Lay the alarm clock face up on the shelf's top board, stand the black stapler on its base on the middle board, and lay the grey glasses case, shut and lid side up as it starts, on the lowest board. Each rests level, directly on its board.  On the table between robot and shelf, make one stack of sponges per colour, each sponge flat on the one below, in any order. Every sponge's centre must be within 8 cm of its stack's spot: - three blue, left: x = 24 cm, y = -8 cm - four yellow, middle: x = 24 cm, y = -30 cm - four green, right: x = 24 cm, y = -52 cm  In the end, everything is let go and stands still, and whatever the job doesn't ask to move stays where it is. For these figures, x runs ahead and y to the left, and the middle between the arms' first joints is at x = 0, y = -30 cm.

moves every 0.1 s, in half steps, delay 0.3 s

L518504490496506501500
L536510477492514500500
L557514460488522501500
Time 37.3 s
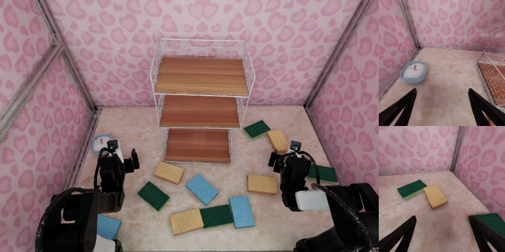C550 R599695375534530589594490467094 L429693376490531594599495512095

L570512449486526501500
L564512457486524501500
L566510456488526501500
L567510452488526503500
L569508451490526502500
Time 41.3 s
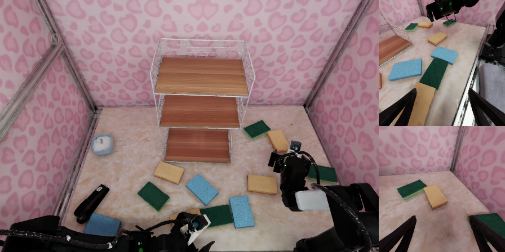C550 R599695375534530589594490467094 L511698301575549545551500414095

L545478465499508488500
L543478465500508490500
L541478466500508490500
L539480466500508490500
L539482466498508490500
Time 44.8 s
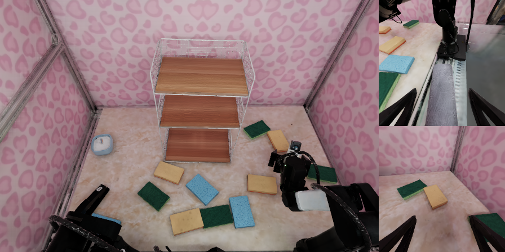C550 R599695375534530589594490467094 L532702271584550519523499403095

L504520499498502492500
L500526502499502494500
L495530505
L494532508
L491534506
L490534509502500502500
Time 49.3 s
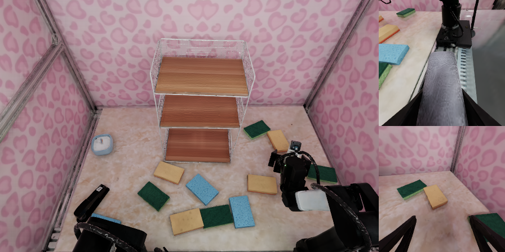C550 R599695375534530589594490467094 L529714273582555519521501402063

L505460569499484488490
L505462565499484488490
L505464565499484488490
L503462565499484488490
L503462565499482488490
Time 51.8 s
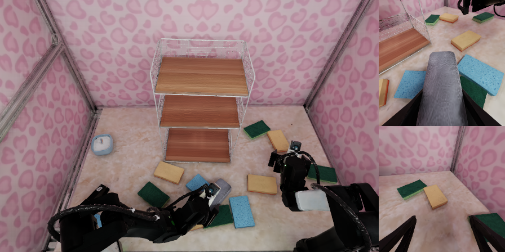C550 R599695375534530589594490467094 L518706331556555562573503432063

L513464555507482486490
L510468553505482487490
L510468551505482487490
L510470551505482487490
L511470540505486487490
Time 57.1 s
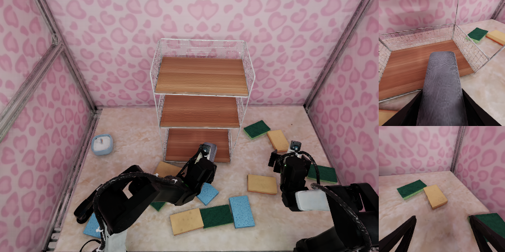C550 R599695375534530589594490467094 L514704371527551582595499469063

L486504546502482500490
L486504546500482502490
L486504544500480502490
L486500544502480502490
L483500543502482500490
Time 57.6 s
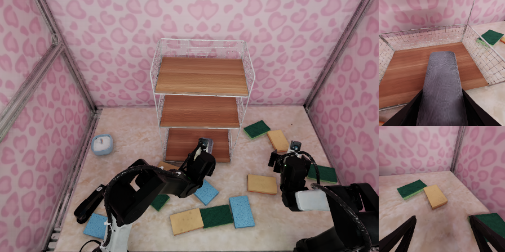C550 R599695375534530589594490467094 L512707379520551584597499478063

L481500541500482502490
L481500543500482502490
L485496542502482500490
L487498540502484500490
L488500538502486500490
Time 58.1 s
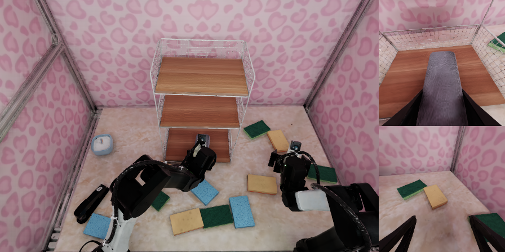C550 R599695375534530589594490467094 L510709387513551585599499486063

L488502538502488502490
L490498529502490502490
L494500526502492502490
L495500524502494502490
L496502526502494500490
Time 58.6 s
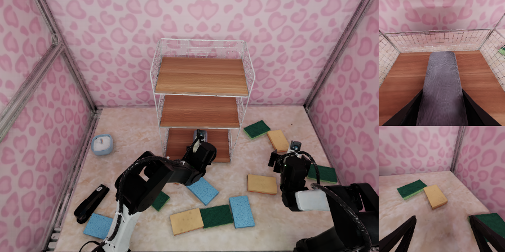C550 R599695375534530589594490467094 L509710393508550586600498492063

L495504524
L495504524
L499502523502496500490
L501498520
L500498516
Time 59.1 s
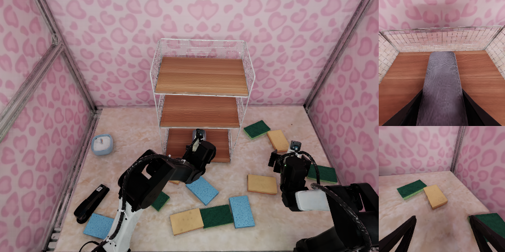C550 R599695375534530589594490467094 L508713395506551586600499494063

L498496511
L498496511
L498496511
L500496508
L499496504
hold
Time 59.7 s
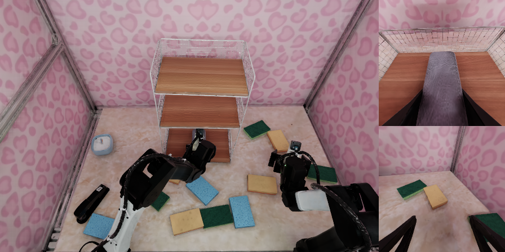C550 R599695375534530589594490467094 L508713397505550586600499495063

hold
hold
hold
hold
hold
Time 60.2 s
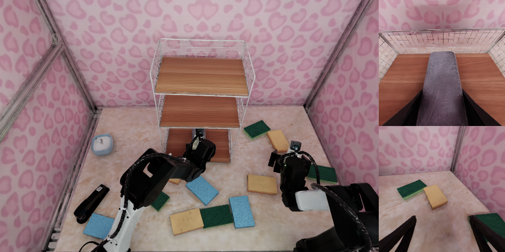C550 R599695375534530589594490467094 L508713398505550586600498495063

L500496500502500502532
L500494498502500500532
L496490481500496500528
L493484461498494500500
R500502500 L485486436493492504500
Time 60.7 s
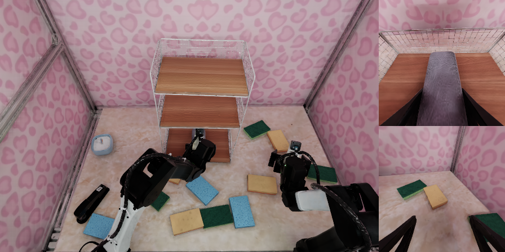C550 R599695375534530589594490467094 L508713398505550586600499495079

R500504498 L480486412487490505500
R501508496494500501500 L482480406485486506500
R500512492492500500500 L480482404482484504500
R500510490490500500500 L476488403483480506500
R498502490490500502500 L469494400481480506500
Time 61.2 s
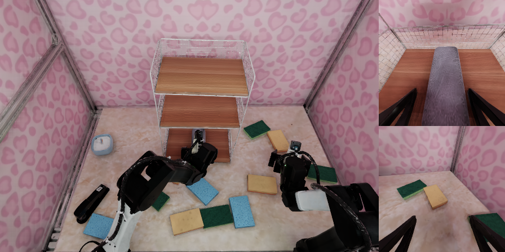C550 R599695375534531589594489467094 L506712391500552585600501500093

R497492488493502504500 L467496401481478506500
R495484489493502504500 L464494404481476506500
R495484489493502504500 L458492407481474504500
R493484489491502504500 L453490412481474504500
R493480487489502507500 L453484419482472502500
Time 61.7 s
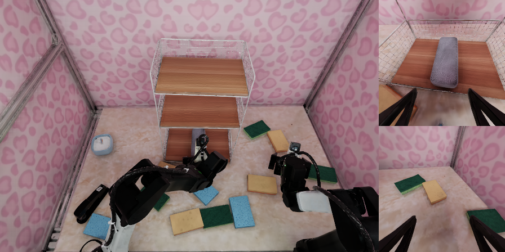C550 R600698372535537586594487468094 L507707376492558581600501509093

R491476488489504507500 L452476425484472500500
R491470486489504507500 L449478430483472498500
R490470484489504507500 L444480435483472498500
R492470481487504505500 L439484440483472498500
R493468479487504505500 L440488442483472496500
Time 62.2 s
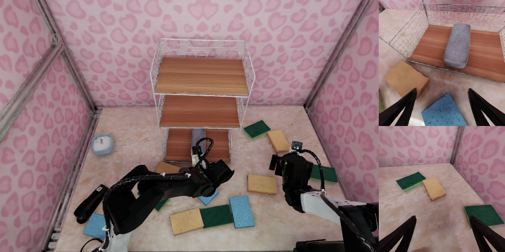C550 R599695370534543584594488468094 L503706363482566573597501523093

R493466479487504505500 L440492444481474496500
R493466477487504507500 L438496446481474496500
R492464475487504507500 L437500449479476497500
R492462473487504507500 L434502452479476497500
R490460474487504507500 L430506453479476497500
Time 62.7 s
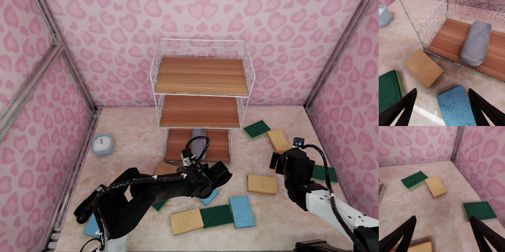C550 R597689367532549581594490469094 L495703356474571565592498539093

R490458474487504507500 L425510451479476497500
R490458476487504507500 L427514449477478499500
R492458473487504507500 L429514449477478499500
R492458473489504507500 L433514450477478499500
R489458472489504507500 L433514450479478499500
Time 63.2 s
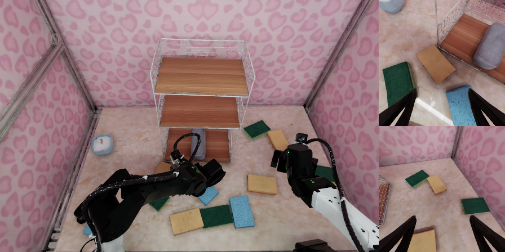C550 R595682363531556577594492468094 L488702352471577557586494551093

R490458474489502507500 L434512452479480497500
R490458474489502507500 L434512452479480497500
R492458473490502509500 L435512451479480497500
R489460472490502509500 L439512450479482499500
R487460472490502509500 L439514450479482499500
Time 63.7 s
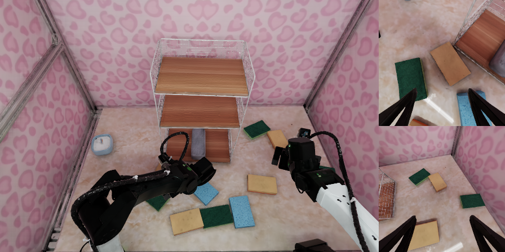C550 R593675360529562573594493467094 L480703349468582548578494562093

R487460472490500509500 L439514450479484499500
R488462474490500509500 L442514452479484499500
R488464474490500509500 L444514451479484499500
R489476478491500506500 L455512455482488500500
R490480482493500506500 L457512455482490500500
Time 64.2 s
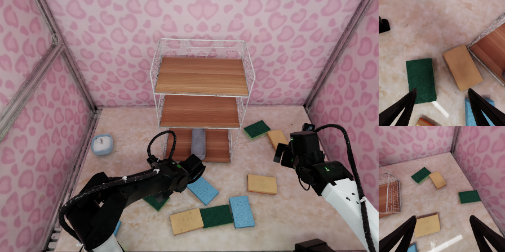C550 R591668357528567569594495466094 L472704347468586540570493571093

R491484486493500506500 L459510456482490500500
R489478488495498505500 L459510456482490500500
R490480492 L464510459484492502500
R491480496 L465510457484494504500
R491480498501498504500 L463510457484494504500
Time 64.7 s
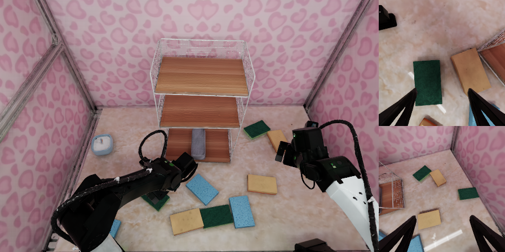C550 R590664355526570566594497466094 L468705345469588535565493576093

R490474500 L460508458484492504500
R490472500 L460508460484492504500
R492478500 L468508460484494504500
R494486499 L472508459485496506500
R495490497 L476508458485498506500
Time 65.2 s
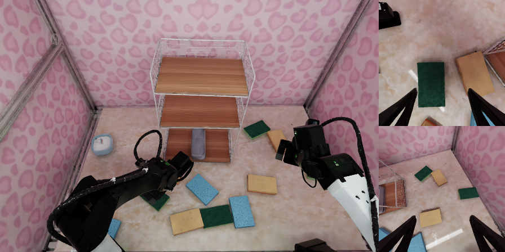C550 R590661355525571566594498467094 L465705345469589533562493578093

R495490497 L477508460487498505500
R495490497 L477508460487498505500
R495488497 L477508460487498505500
R496490499 L480506466487498505500
R496492499 L487502478491500504500
L493502487
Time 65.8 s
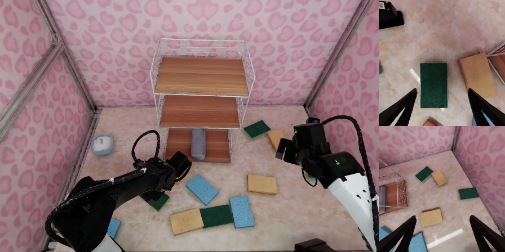C550 R589660355525571566594498467094 L463706343468590531560494579093

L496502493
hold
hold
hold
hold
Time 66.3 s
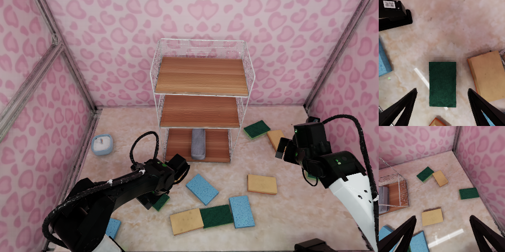C550 R589659355524571566594499467094 L461707339466590526560499580093

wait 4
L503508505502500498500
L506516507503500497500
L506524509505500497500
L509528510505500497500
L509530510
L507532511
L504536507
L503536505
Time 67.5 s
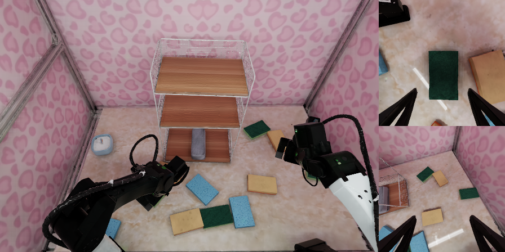C550 R589659355524571566594499467094 L461709340468591528560497580093

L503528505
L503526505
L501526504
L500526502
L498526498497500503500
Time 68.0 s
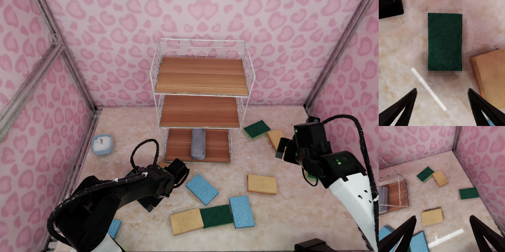C550 R589659355524571566594499467094 L462713340469591529560495580093

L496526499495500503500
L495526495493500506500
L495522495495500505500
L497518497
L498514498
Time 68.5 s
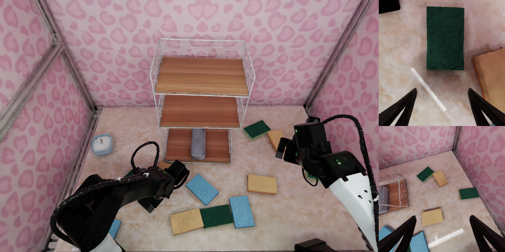C550 R589659355524571566594499467094 L462716340469591529560496580093

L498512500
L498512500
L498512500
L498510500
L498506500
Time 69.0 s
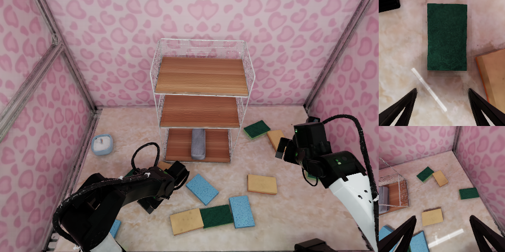C550 R589659355524571566594499467094 L461717340468591528560497580093

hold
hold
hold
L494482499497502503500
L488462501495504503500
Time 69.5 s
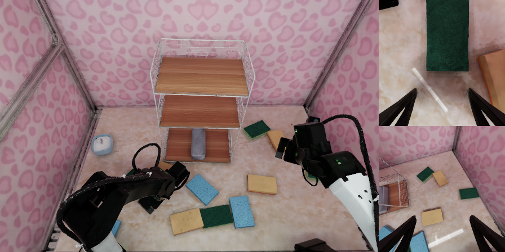C550 R589659355524571566594499467094 L461718340467591527560498580093

L481452515497504503500
L480446531502504498500
L476452540505504497500
L474460541505506497500
L474468539503506497500
L476470540505506497500
L480472546507506494500
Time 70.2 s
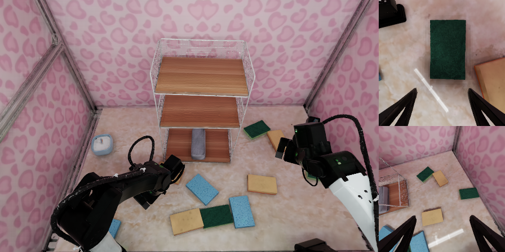C550 R589659355524571566594499467094 L457714343466591525560501580093

L482474547509506494500
L484476549509506494500
L486478548509508494500
L488482548509506494500
L488486548509506494500
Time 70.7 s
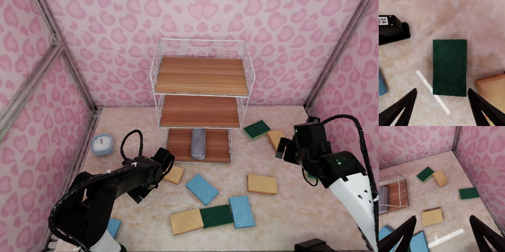C550 R589659355524571566594499467094 L449713347464590523560503580094

L490492547508506492500
L490498545508504492500
L495506540509504494500
L498512537507504494500
L503508530507504494500
